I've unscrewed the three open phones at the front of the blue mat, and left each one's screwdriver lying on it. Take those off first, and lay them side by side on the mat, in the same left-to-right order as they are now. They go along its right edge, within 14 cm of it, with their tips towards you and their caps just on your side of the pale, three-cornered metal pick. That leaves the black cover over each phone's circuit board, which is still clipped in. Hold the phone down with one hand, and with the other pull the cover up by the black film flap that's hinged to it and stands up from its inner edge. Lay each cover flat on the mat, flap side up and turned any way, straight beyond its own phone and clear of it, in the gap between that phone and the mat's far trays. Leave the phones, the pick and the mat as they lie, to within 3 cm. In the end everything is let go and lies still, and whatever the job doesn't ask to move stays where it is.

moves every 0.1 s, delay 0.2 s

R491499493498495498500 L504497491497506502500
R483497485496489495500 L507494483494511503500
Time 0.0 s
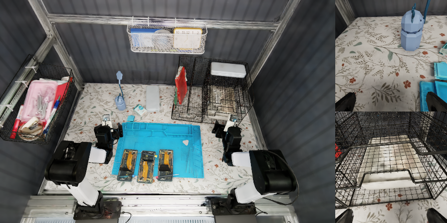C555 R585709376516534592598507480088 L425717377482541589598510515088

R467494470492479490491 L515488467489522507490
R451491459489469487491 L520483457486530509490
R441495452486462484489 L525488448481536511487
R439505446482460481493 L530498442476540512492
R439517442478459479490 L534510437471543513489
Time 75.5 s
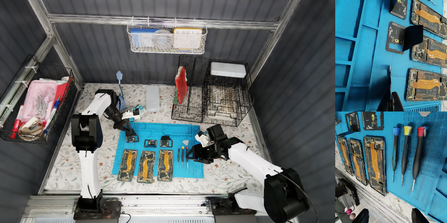C555 R533713327436577503577564497050 L456716365554578469509458410001

L497519497524510505500
L498518497522509505500
L499514500522509505500
L500510502520508504500
L500509501517507504500
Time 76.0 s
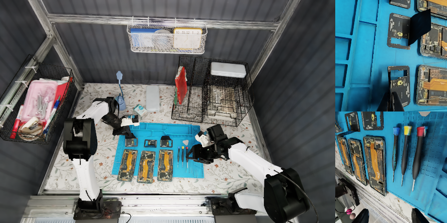C555 R533713327436577503577564497050 L455721361553584484504478402001

L500507502512506504500
L500505503508504503500
L500504503506504503500
L500504500504503503500
L500504498503503503500
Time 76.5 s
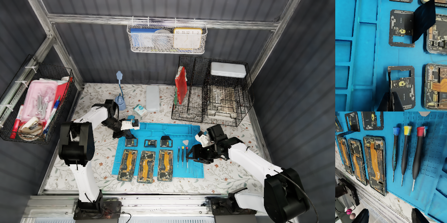C555 R533713327436577503577564497050 L455722361552585493501492400001

L500503498503503503500
L500502498502503503500
L500501500502502502500
hold
hold
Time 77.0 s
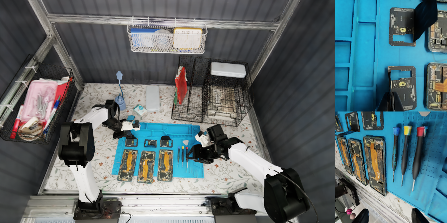C555 R533713327436577503577564497050 L455723361550586495499495400001

hold
hold
hold
L500500499499500500530
L500499499499500500530
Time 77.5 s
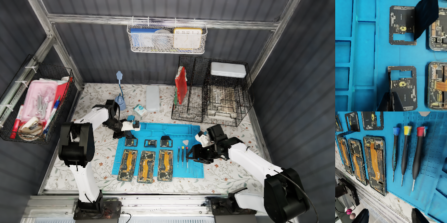C555 R533713327436577503577564497050 L455723361549587495498496400001

L500499499499500500520
hold
L500489499
L500478498
L494464496500500500513
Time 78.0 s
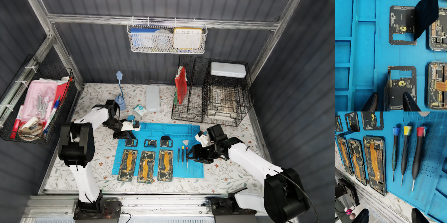C555 R533713327436577503577564497050 L455723361549587495498495400030

L489453494501500500513
L483458490500500500514
L479469487498500500508
L483485489497499500500
L490495492497500500500
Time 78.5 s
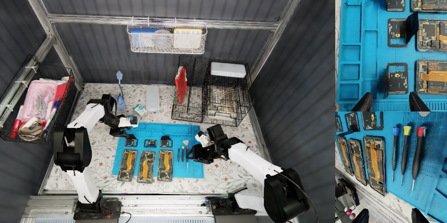C555 R533713327436577503577564497050 L453710360549587497497498400048

L496498496
L497498498
L497498499
L497498500
L498498500
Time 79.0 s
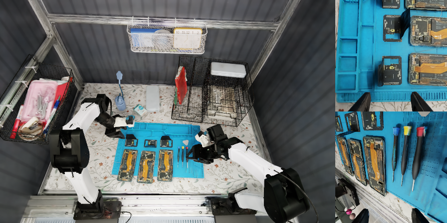C555 R533713327436577503577564497050 L450708358549587495497496400050

L499498501
L499498502
L499499502
hold
hold
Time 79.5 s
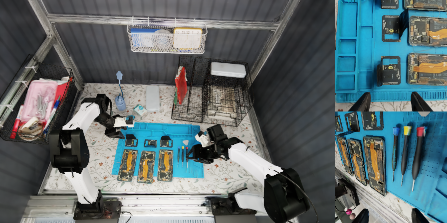C555 R533713327436577503577564497050 L450708357549587494497495400050

hold
hold
hold
hold
hold
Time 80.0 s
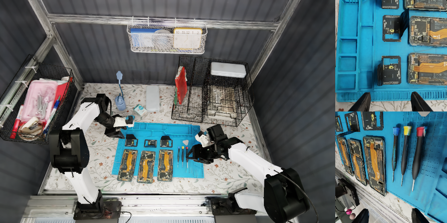C555 R533713327436577503577564496050 L449708358549587494497495400050

hold
hold
hold
hold
hold
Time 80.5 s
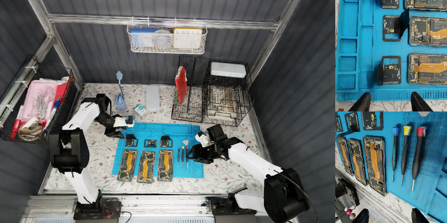C555 R533713327436577503577564496050 L449708358549587494497495400050

hold
hold
hold
hold
hold
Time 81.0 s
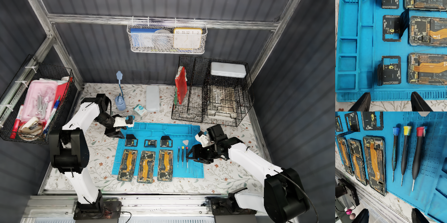C555 R533713327436577503577564496050 L449708358549587494497495400050

done
